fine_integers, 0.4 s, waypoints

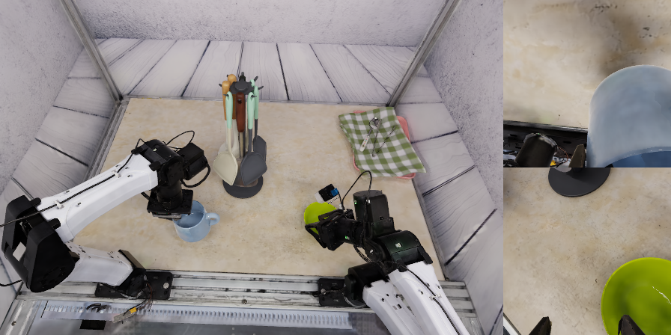R 153 -188 123, 45 54 -71, 60 -77 -21, 47. L 156 198 130, -7 11 -99, 3 -99 -11, 6. Camera -142 -11 825, 56 1 -83, 3 -100 2
15318,-18769,12302,-24591,-7320,-8848,4677,15573,19791,13004,-30267,-544,962,617

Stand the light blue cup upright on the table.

13492,-12195,14213,-19728,-13171,-9328,4844,14557,8551,13569,-30157,1142,53,0
